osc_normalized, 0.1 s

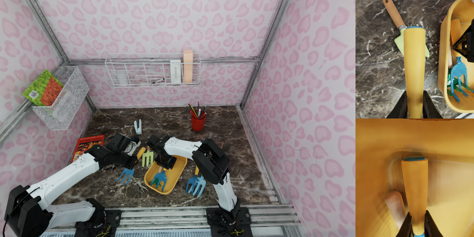R 242 -6 31, 6 6 -100, -42 -90 -8, 19. L 226 148 123, 32 -29 -90, -44 -89 13, 18. Camera -152 -79 873, 66 0 -75, -2 -100 -2

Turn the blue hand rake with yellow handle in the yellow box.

[-0.020, -0.031, 0.106, 0.000, 0.000, 0.000, 1.00, 0.000, 0.000, 0.000, 0.000, 0.000, 0.000, 1.00]
